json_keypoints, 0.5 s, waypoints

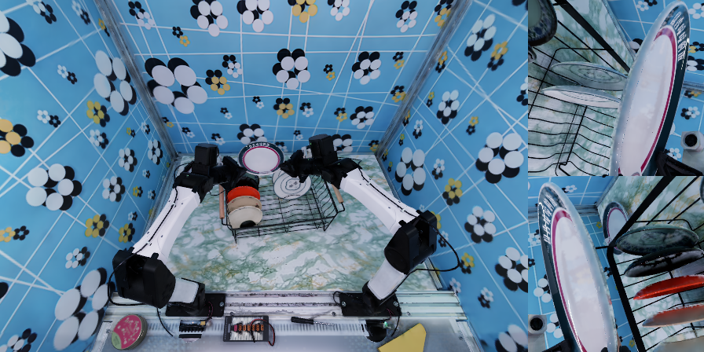R 404 -6 284, 47 72 -51, -28 -43 -86, 4. L 381 137 289, 61 -59 -52, 37 -37 85, 4. Camera -134 56 882, 64 1 -77, 0 -100 -1
{"right": {"points": [347.6, -92.6, 344.8, 407.3, -0.8, 294.1, 400.7, -11.2, 273.3]}, "left": {"points": [307.7, 207.8, 351.9, 385.4, 132.1, 299.4, 376.6, 141.0, 278.9]}}

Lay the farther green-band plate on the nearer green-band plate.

{"right": {"points": [346.1, -92.1, 342.6, 409.0, 7.9, 306.7, 393.0, -16.7, 256.8]}, "left": {"points": [309.5, 206.1, 347.2, 386.0, 131.3, 291.8, 378.7, 139.0, 274.9]}}
